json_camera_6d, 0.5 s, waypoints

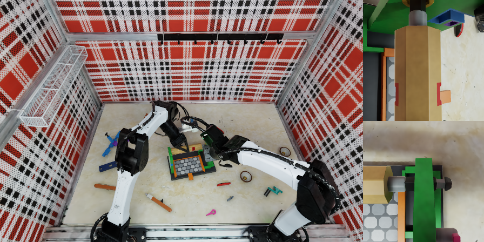R 134 141 856, -11 18 98, 98 -16 14, 12. L 21 128 894, 58 74 33, 17 28 -94, 30. Camera 886, 0 -64 -77
{"right": {"position": [0.134, 0.141, 0.856], "rotation": [-0.180, -0.971, 0.158, 0.978, -0.159, 0.136], "gripper": 0.012}, "left": {"position": [0.021, 0.128, 0.894], "rotation": [0.793, -0.609, -0.037, 0.174, 0.284, -0.943], "gripper": 0.030}}

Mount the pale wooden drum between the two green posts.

{"right": {"position": [0.136, 0.140, 0.856], "rotation": [-0.180, -0.971, 0.158, 0.978, -0.161, 0.131], "gripper": 0.000}, "left": {"position": [0.014, 0.119, 0.891], "rotation": [0.792, -0.609, -0.045, 0.170, 0.290, -0.942], "gripper": 0.054}}
